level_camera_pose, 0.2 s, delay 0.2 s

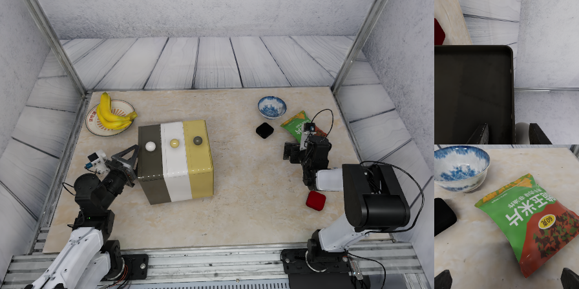R 322 801 558, 6 50 86, 100 -5 -4, 96. L -232 673 434, 41 1 91, -1 -100 1, 35. Camera 867, 1 82 57, 100 -2 0
R581700389506550586600495496096 L442668358541501591499400501035

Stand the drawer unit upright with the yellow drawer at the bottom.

L443667359542499591500400499000
